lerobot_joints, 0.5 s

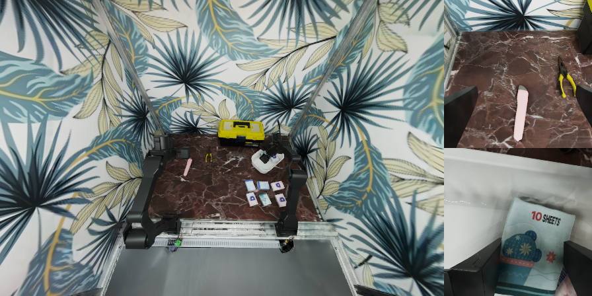R joints -4 131 102 -45 -11 -48, 505 -304 26, 30 17 -94, 71 -70 10, 46. L joints 0 70 74 -44 1 0, 354 302 285, 76 -2 -64, -1 -100 2, 86. Camera -95 40 891, 61 0 -79, 2 -100 1
{"right_j1.pos": -3.7, "right_j2.pos": 130.7, "right_j3.pos": 102.1, "right_j4.pos": -44.5, "right_j5.pos": -10.9, "right_j6.pos": -48.3, "right_grip.pos": 54, "left_j1.pos": 0.0, "left_j2.pos": 70.0, "left_j3.pos": 74.1, "left_j4.pos": -44.1, "left_j5.pos": 1.2, "left_j6.pos": -0.4, "left_grip.pos": 100}

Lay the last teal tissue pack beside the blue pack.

{"right_j1.pos": -2.1, "right_j2.pos": 127.2, "right_j3.pos": 97.9, "right_j4.pos": -43.5, "right_j5.pos": -10.5, "right_j6.pos": -46.8, "right_grip.pos": 49, "left_j1.pos": 0.0, "left_j2.pos": 70.0, "left_j3.pos": 74.1, "left_j4.pos": -44.1, "left_j5.pos": 1.2, "left_j6.pos": -0.4, "left_grip.pos": 100}
